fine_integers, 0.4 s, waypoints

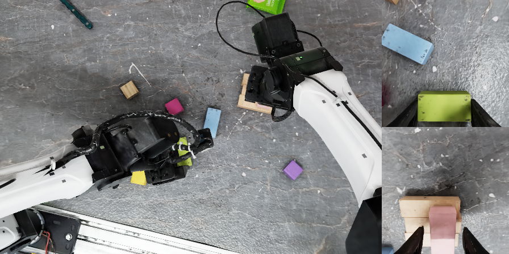R 376 -107 35, 17 0 -99, 1 -100 0, 49. L 213 43 18, 22 -45 -87, -90 -44 0, 60. Camera 141 0 755, 17 4 -98, 23 -97 0
37551,-10735,3511,-31294,-106,-2600,4907,21347,4314,1791,23773,-14760,6397,5961

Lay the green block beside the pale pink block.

36463,-11454,7491,-31303,-142,-2598,5004,21303,4317,4801,23767,-14762,6404,1926
